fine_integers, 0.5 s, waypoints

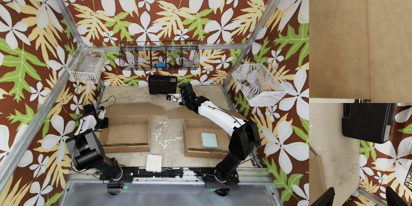R 455 -111 222, 81 1 -58, 58 2 81, 70. L 297 436 76, 33 2 -94, 6 -100 0, 5. Camera -103 47 878, 59 4 -80, 2 -100 -4
45456,-11119,22226,16301,16729,8456,7024,29723,43606,7585,-30817,-927,-5324,460

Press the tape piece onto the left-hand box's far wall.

52490,-6456,24872,14331,14581,10624,7012,29727,43628,7586,-30810,-930,-5313,174
